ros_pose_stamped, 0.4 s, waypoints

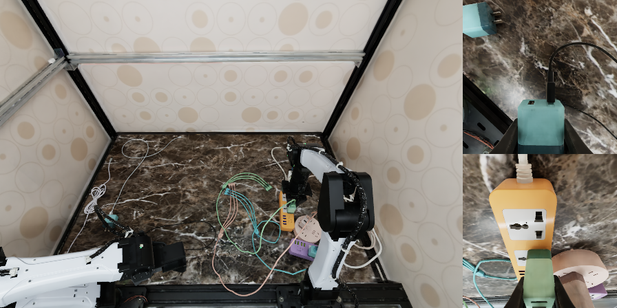R 299 -297 69, -26 2 -97, -12 -99 1, 26. L 104 201 83, 30 29 -91, 68 -73 -1, 40. Camera -60 -58 798, 64 -1 -77, -1 -100 0
right_pose: {position: {x: 0.2994, y: -0.2973, z: 0.0688}, orientation: {x: -0.990, y: 0.059, z: 0.131, w: 0.005}}
right_gripper: {position: 0.0257}
left_pose: {position: {x: 0.1037, y: 0.2006, z: 0.0831}, orientation: {x: -0.910, y: -0.356, z: -0.195, w: 0.081}}
left_gripper: {position: 0.0401}

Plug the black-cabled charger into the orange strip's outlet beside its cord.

right_pose: {position: {x: 0.2994, y: -0.2973, z: 0.0689}, orientation: {x: -0.990, y: 0.059, z: 0.127, w: 0.007}}
right_gripper: {position: 0.0232}
left_pose: {position: {x: 0.1298, y: 0.1305, z: 0.0918}, orientation: {x: -0.973, y: -0.205, z: -0.100, w: -0.036}}
left_gripper: {position: 0.0000}
